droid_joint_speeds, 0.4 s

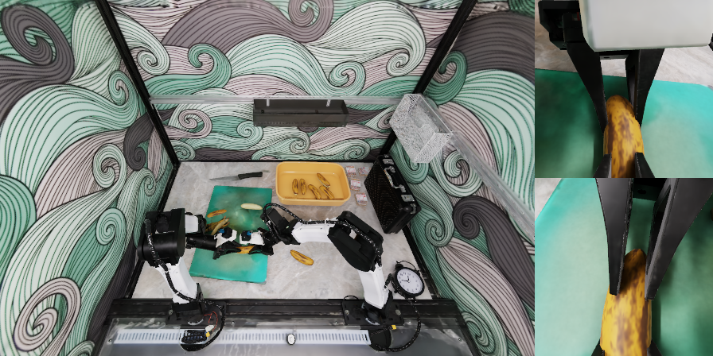R joints 52 120 68 -1 -34 -35, 222 128 27, -13 74 -66, 99 15 -2, 24. L joints 7 105 41 -43 65 105, 220 177 43, -3 -91 -41, -100 0 6, 15. Camera -134 62 892, 65 0 -76, 0 -100 0

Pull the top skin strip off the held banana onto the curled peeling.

[0.00, 0.00, 0.00, 0.00, 0.00, 0.00, 0.78, 0.02, -0.10, 0.05, -0.19, -0.01, 0.04, 0.87]
